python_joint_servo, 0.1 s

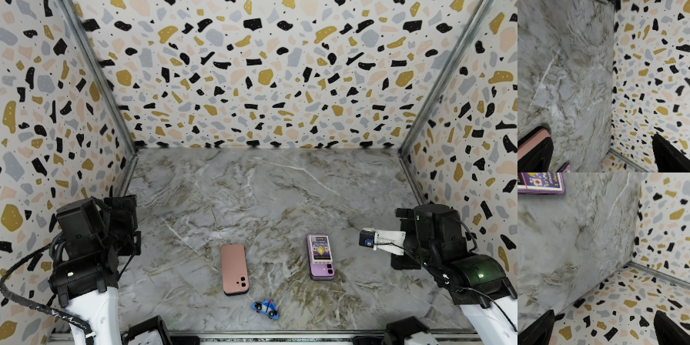R joints 15 43 59 -61 14 -78, 214 -291 263, 73 -6 -68, 68 -4 73, 91. L joints 24 45 60 -53 18 -76, 234 352 293, 82 0 -57, 57 1 82, 88. Camera -138 62 889, 65 -1 -76, 0 -100 1
right.servo_j([0.264, 0.754, 1.022, -1.060, 0.242, -1.359])
right.gripper.move(0.091)
left.servo_j([0.415, 0.784, 1.044, -0.924, 0.321, -1.323])
left.gripper.move(0.088)

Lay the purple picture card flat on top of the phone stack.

right.servo_j([0.266, 0.774, 1.027, -1.000, 0.201, -1.402])
right.gripper.move(0.092)
left.gripper.move(0.089)
